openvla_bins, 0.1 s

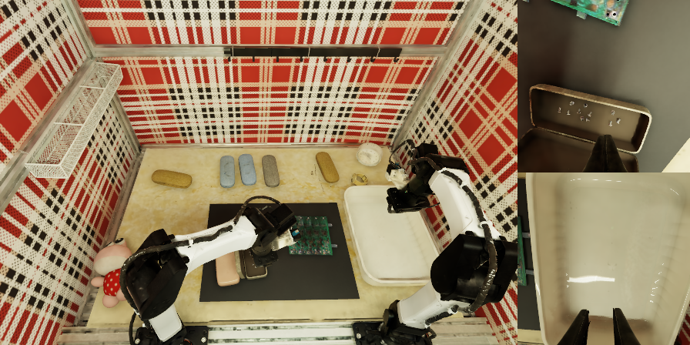R 420 113 848, -4 51 86, 99 -8 9, 19. L 12 247 843, 5 49 87, 32 82 -48, 1. Camera 895, 1 -64 -77

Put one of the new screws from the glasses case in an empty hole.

128 128 128 128 128 128 55 134 130 127 135 131 116 0
